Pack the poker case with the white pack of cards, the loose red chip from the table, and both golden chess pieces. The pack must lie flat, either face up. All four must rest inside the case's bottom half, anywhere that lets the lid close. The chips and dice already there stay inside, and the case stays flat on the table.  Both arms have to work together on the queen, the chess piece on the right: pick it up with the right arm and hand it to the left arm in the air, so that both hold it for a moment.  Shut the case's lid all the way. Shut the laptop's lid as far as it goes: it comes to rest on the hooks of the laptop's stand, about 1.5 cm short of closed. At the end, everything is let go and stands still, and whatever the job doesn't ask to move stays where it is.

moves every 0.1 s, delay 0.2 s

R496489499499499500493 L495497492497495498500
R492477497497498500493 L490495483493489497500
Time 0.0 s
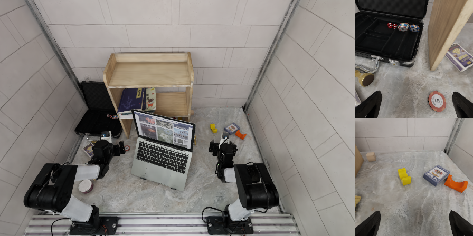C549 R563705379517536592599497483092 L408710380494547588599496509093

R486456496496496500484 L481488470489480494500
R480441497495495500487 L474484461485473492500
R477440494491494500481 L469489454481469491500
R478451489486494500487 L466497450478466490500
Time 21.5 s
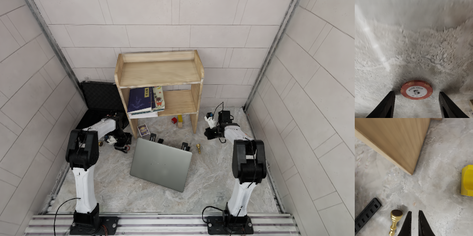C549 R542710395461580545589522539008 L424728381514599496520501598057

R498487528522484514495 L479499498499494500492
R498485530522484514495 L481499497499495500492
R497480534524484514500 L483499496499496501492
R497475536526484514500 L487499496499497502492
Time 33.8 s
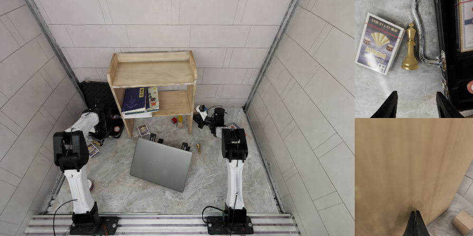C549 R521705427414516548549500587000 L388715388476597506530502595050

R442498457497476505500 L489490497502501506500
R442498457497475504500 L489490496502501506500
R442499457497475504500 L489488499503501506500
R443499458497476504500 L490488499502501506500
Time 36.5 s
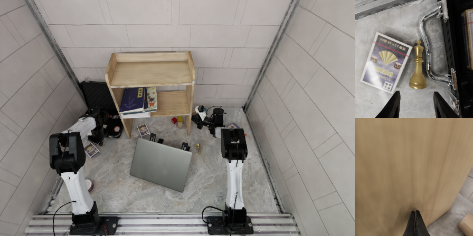C549 R519705425413516546547501588000 L381717386469594510532500595043

R448499456496478504500 L499526500497500499500
R449499457496478504500 L500525500497500499500
R450499456496478504500 L500521499496500499500
R450500455496478504500 L500518500497501499500
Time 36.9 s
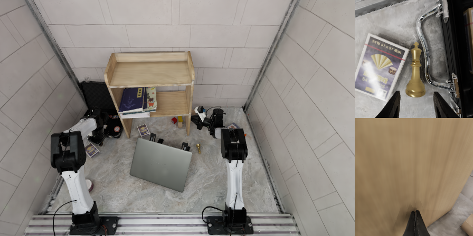C549 R519705424412516545546501589000 L380721388469594511532499595043

R450500454496478504500 L501516499497501499500
R450500454496479504500 L501514500497501499500
R450499456497479504500 L501514498497500499495
R451499458497479504500 L501514498497500499495
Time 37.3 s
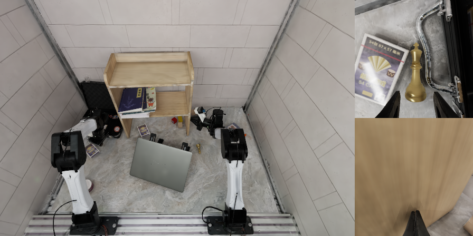C549 R518705423412516545545501589000 L380722388469594511532499595043

R452499460497479504500 L501513499497500499490
R452499461496480504500 L501509499498500499490
R452499461496480504500 L501504500499500499490
R452499461496480504500 L501500501500500499490
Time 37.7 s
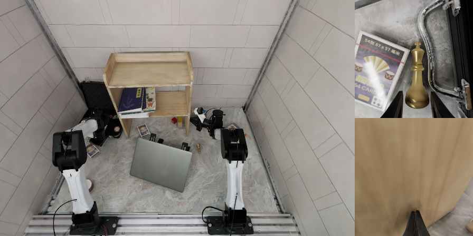C549 R518705422412516544545501589000 L380725387469595509532502595033

R453499461497480504500 L501500501500500499490
R452499461497480504500 L501500501500500499495
R453499461497480504500 L501500501500500499495
R453499461497480504500 L501500501500500499495
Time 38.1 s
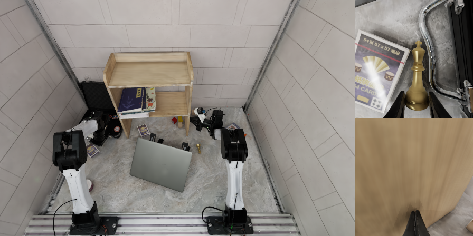C549 R518705421412516544545501589000 L380726387469595509532502595030

R453499462496480504500 L501500501500500499505
R453499462496480503500
R454499462496480503500
R453499462496480503500
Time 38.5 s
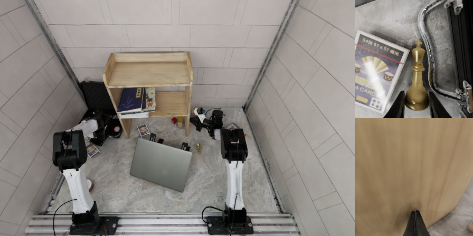C549 R517705421412515544545501589000 L380726388469595509532502595030

R454499462496480504500
R453499462496480504500
R453499462496480503500
R462499468497482503500 L501492500
R471498473497485503500 L501483500
R486498483498490502500 L502469503501507500500
R501498492499494501500 L502457506501513502500
R517496490495500498500 L504458509502523503500
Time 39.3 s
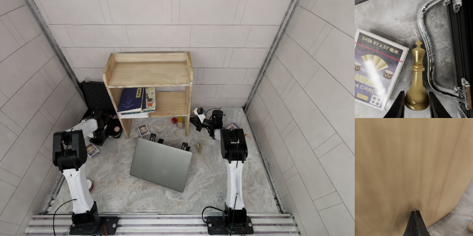C549 R517705421412515544545501589000 L380725388471595508533502595030

R532493489492506494500 L505458512504531503500
R543490477486512489500 L507463513505536503500
R550487469481517485500 L508468514505539503500
R541492462477518483507 L508474515506540503500
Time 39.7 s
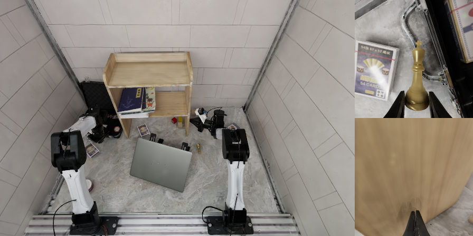C549 R521705419413521544546505589000 L382719390474596512552503586030

R530502459474518482507 L508479515506541503500
R519517457470519481509 L507479517507541503500
R515527456468520481506 L507477519508541504500
R510529456467520481509 L508476521508541504500
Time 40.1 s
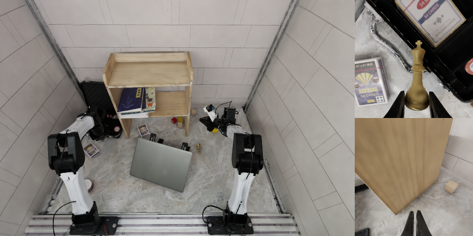C549 R534696412425538554561509578003 L385716392482596520577501564030

R507526457468521481507 L508476522509541503500
R505524457468522481511 L508477528509541503500
R505522458469523481507 L506479534510541503500
R505519460469524480511 L504493541508533503500
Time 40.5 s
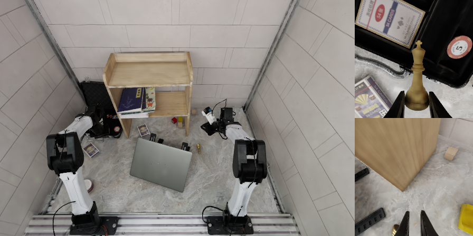C549 R537700400447568551578516560016 L387715396494596527597499525030

R506514463471524480508 L503509541505524502500
R506510463472525480511 L502521531502515501500
R506513460472525480507 L501523520502508501500
R504522455472524481509 L500514511503504501500
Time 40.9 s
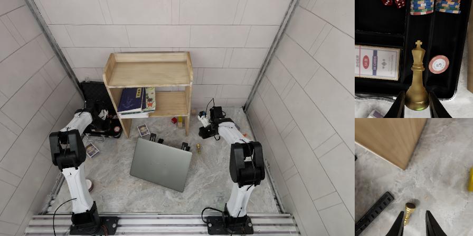C549 R535703390471588538591513540029 L388715408502594534600499495030

R501532451473523482506 L499505512505502502500
R500536455478517487500 L499499511506501502500
R500533463485512491500 L499498509505501501500
R503525475491508494500 L500498506504501501500
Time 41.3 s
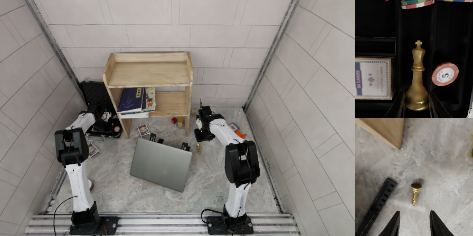C549 R532705380491597521598505520039 L388722410504595532600499491030

R505519483494506496500 L500499505503501501500
R504511490497504497500 L500499504503501501500
R503509492497503498500 L500499504503501501500
R502508492497502498500 L500499503
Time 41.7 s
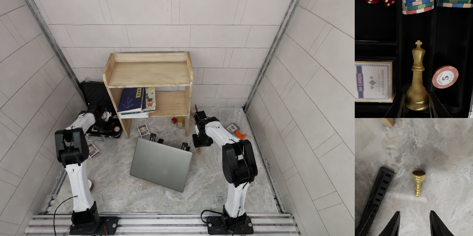C549 R532710374496599514599502514039 L388722411504594534600499490030

R501508493498501499500 L500498503
R501507494 L500497502
R501505496 L500497501
L500497500
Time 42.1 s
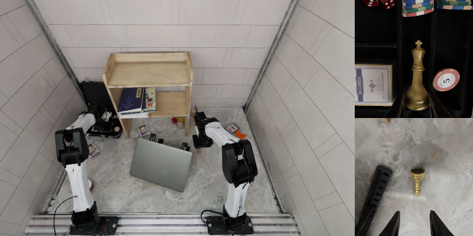C549 R532712373498599512599501512039 L388722412504594535599500490030

L500497500
L501496500
L500497500
L500497500
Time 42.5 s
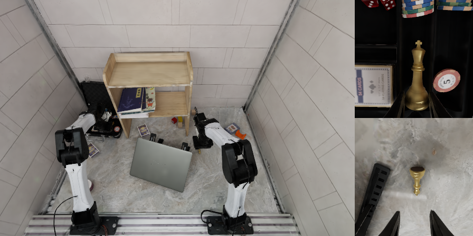C549 R533713372498599512599501512039 L388722412504593535599500490030

L500497500
L500497500
L500497500
L500497500
L500497500
L500497500
L501497500
L500497500
L500497500
L500497500
L500497500
L500497500
R501512502500501500496 L500497500
R501521504 L500498500
R502527505 L500498501
R501523506
R501524506
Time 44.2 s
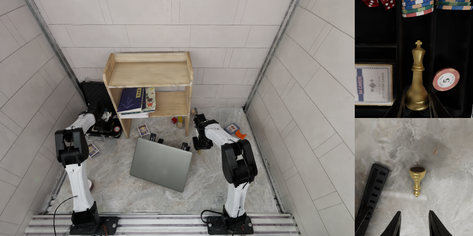C549 R533714372498599512599501512036 L388722412504594535599500490030

R501524505
R502524504
R502522503
R501520503
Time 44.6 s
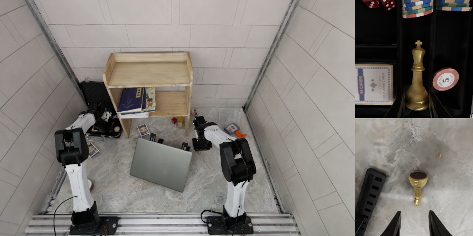C549 R532720373497599514599501512036 L388722412504593535599500490030

R501519503
R502519502
R502520501
R502519501497501499500
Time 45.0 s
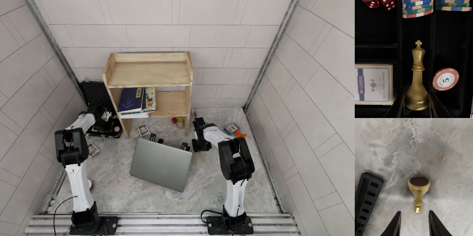C549 R532723374497599514599501512036 L388722412504593535599500490030

R502516501497501499500
R502513500
R502510500
R502509501
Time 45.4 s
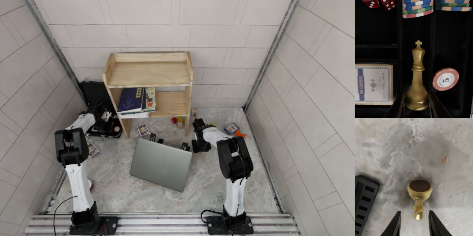C549 R532725374497599513599501512036 L388722412504593535599500490030

R502509500498501499495
R502508501498501499495
R502504501499501500492
R501500502500501500492
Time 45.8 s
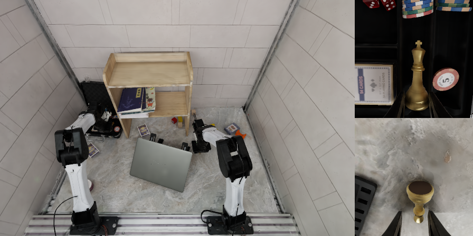C549 R532727374498599512599501512033 L388722412504593535599500490030

R501499502501500500492
R500499502501500500492
R500499502501500500492
R500499501500500500492
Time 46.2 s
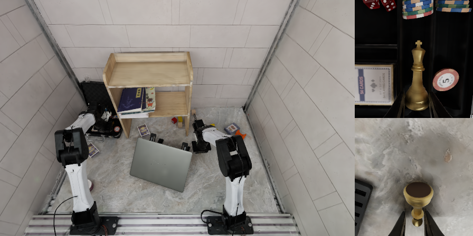C549 R533728374498599511599500511022 L388722412504593536599500490030

R500499501500500500492
R500499501500500500494
R500499500500500500494
R500500500500500500495
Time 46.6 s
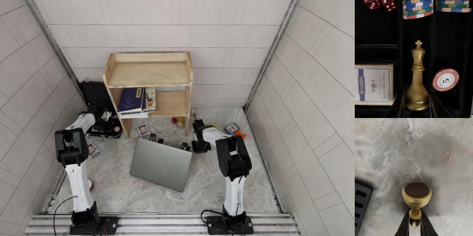C549 R533728374498599512599500511014 L388722412504593536599500490030

R500500500500500500495
R500500500500500500506
hold
hold
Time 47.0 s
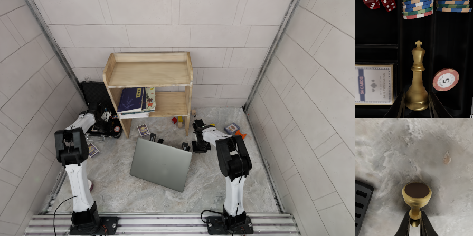C549 R533728374498599512599500511013 L388722412504593536599500490030

hold
R500493499 L500500500500500500514
R500486498 L500500500500500500510
R500471496 L500500500500500500505
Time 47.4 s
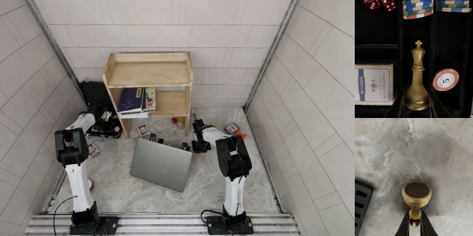C549 R533728374498599512599500511013 L388722412504593536599500490032

R501459494500500501500
R501442493500499505500 L500493500
R500428494501499508500 L500485500
R498421493500498513500 L500471497500500499500
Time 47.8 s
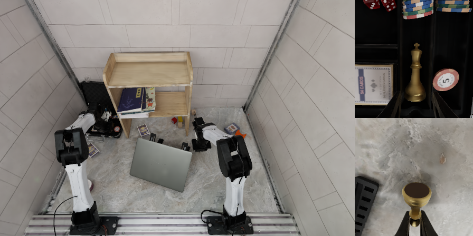C549 R533723375498599511599500511013 L388722412504593536599500490040

R493422489499497516500 L501457494501500497500
R483427481497495520500 L503451480501500491500
R475430476495494522500 L505452466501501485500
R463433471495493526500 L509457454500502479500
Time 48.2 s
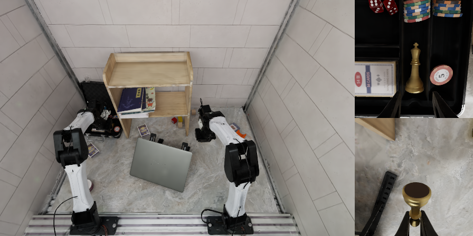C549 R533700377489598515599510509013 L389716411505593536599499489040

R456435470495493529500 L515465447498502474500
R449439466495493532500 L528465449497504471500
R445440466496493533500 L539461451497506468500
R437444463496493535500 L546454453498506467500
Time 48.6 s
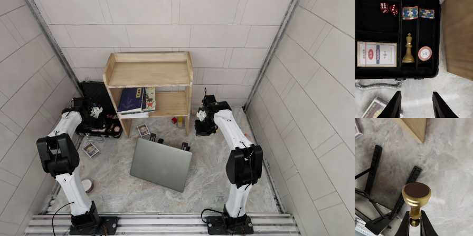C549 R525682375467593513594532512013 L389699399519590539598483490040

R432447462497494537500 L548450452498506466500
R429453461498494539500 L548449452498505465500
R428460462499495540500 L547449452497504464500
R427464465500495540500 L547449452496504463505
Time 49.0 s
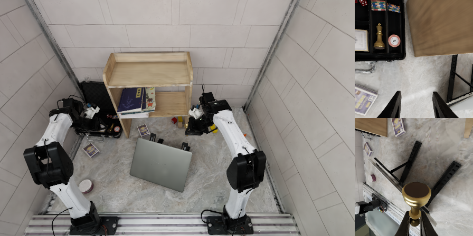C549 R508669366441580508580558514013 L399684387544581539590458485040

R427464469501495541500 L546448453496504463505
R427461471503495541500 L546446453496504463500
R429457473504495542500 L546445453496504463500
R430454475505496541500 L549452455496503466500
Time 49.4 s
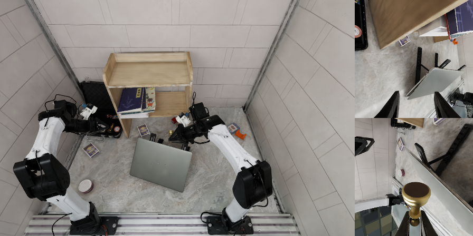C549 R488667355418558503558581512013 L411668373567564538573434482044

R432452476506496540500 L553459457496503470500
R435457482507497534500 L557474463496502477500
R439463487508498527500 L560483471497502484500
R450475496507500519500 L549490481498501489500
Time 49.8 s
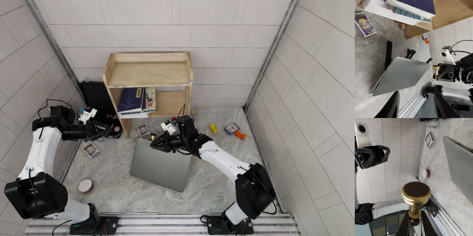C549 R467664346405531500531595511013 L425655359582545536554418482044

R463485501505501512500 L538493492498499492500
R479483503506502509500 L519497503498497495500
R489477502507501509500 L507500509497496497500
R495476500507500508500 L501501510498497498500
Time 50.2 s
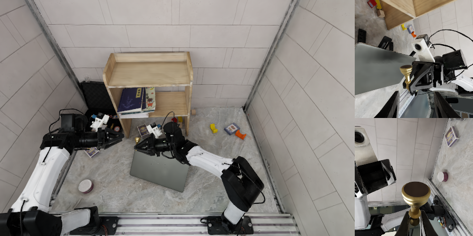C549 R452663344402519498518598511013 L441651348587538532545413480044

R496478498507499507500 L500502507
R497480497506499506500 L501503505
R497482497506499506500 L501504503
R498484497505499505500 L501504503
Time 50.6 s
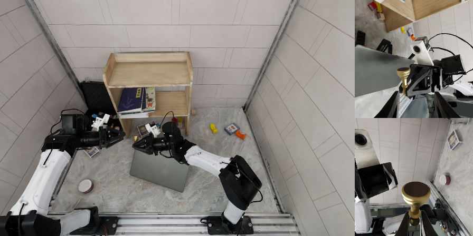C549 R450662345401516500516598512013 L442650350586537535544412482044

R498487497504499504500 L501504502
R500491498503500502500 L501503501
R501494498
R501497499
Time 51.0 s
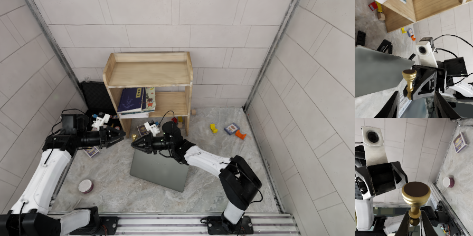C549 R449658345401512500512598516013 L442651351586536535544412483044

R501497499
R501497499
R501497499
R501498499
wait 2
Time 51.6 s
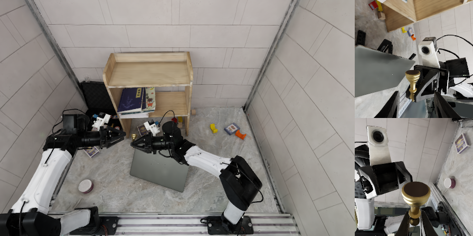C549 R449657345401512500511598517013 L442651351586537535544412483044

R500503500
R500503500
R500502500
R500503500
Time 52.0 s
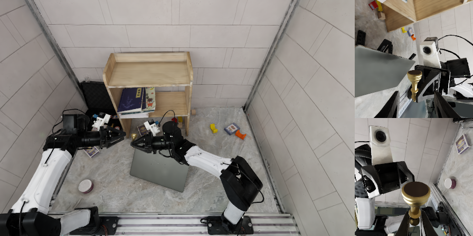C549 R449657345401511501511598518013 L442651351586537535544412483044

R500502500
hold
hold
hold
hold
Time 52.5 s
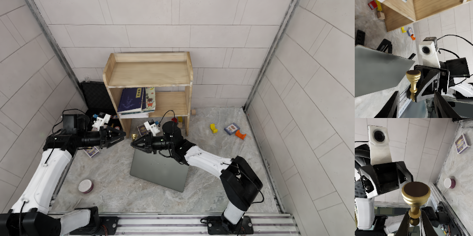C549 R449657345401512500512598518013 L442651351587536534544412483044

L508506505
L514510509500498500500
L515511511
L511507515501495500500
L507501517503494500500
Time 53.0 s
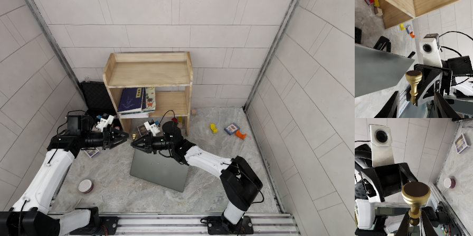C549 R449657345401512500512598518013 L446654350588536531543411483044

L506500516503494500500
L504500514502495501500
L503500513502495501500
L503501512501495501500
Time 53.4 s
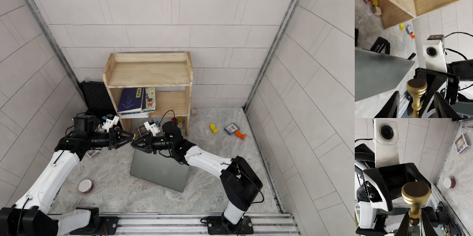C549 R449657345401512500512598518013 L450656352588535532542411483044

L504501511501495501500
L505502511501496501500
L503501511501496501500
L500501510501495501500
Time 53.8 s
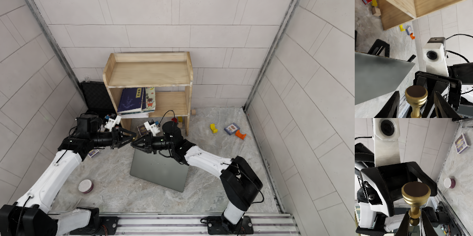C549 R449657345401512500512598518013 L452657354588536533542411483044

L498500509501495501500
L497499507501496501500
L497498506501496501500
L497498506501496501495
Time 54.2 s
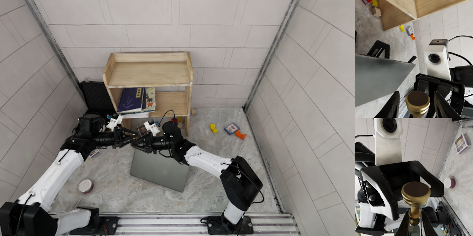C549 R449657345401512500512598518013 L453658355587536533543411484044

L498498505501497501495
L498498504501498500490
L499498502501499500490
L499498501501500500490
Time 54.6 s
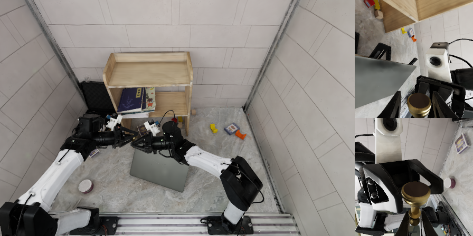C549 R449657345401512500512598518013 L453658356586536535544411485038

L500499500501500500490
L500499500500500500490
L500499500500500500490
L499499500500500500495
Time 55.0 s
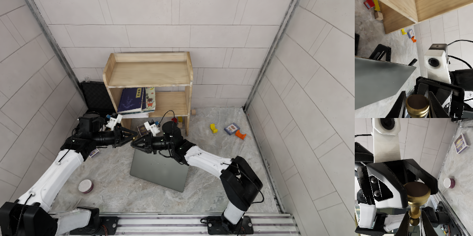C549 R449658345401512501512598517013 L453658356586536536544411484027

L499499500500500500495
L500499500500500500495
L500499499500500500505
hold
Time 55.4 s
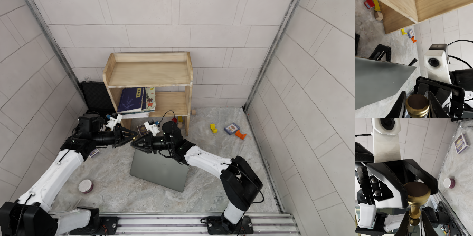C549 R449658345401512501512598517013 L453658356586536536544411484027

hold
R500500500500500501519
R500500500500500501519
R500500500500500501512
hold
R501503500
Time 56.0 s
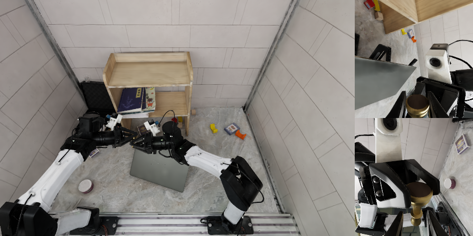C549 R449657345401511501511598518031 L453658356586536536544412484027

R501503500
R501504500
R501504500
R510503500
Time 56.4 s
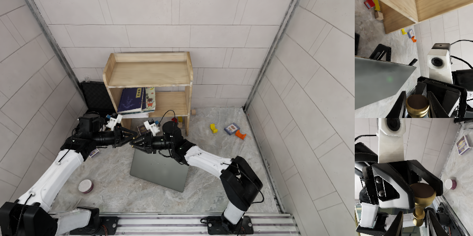C549 R449656345401511501511598518031 L453658356586536536544411484027

R519502500
R535499499 L489494495
R547491499 L478490490
R555485498501498500508 L458490491502500503500
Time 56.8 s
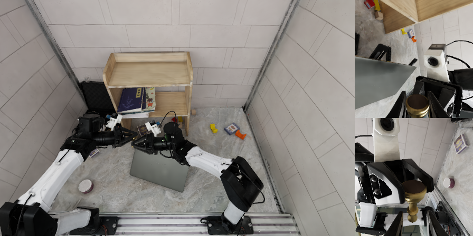C549 R452658345401512501512598517031 L453658356586536536544411485027

R557485497501496499508 L446491492502501505500
R557488496500495498513 L445507505502501511500
R558492496498495498509 L450526515499502514500
R557494495497494497513 L456542523497502517500
